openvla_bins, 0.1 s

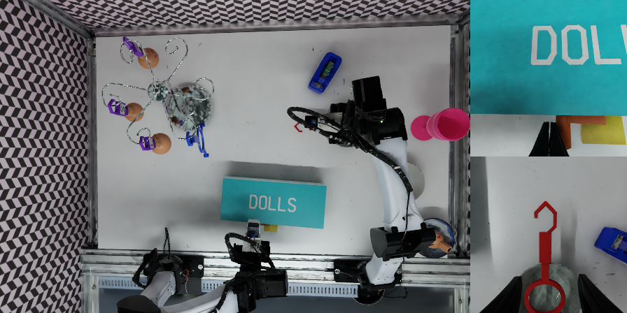R 260 -87 925, -26 -6 96, 3 -100 -6, 56. L 54 216 1006, 10 -66 74, 99 7 -7, 0. Camera 1071, -10 2 -99

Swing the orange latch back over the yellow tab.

128 128 128 128 128 128 153 128 128 128 128 128 127 0
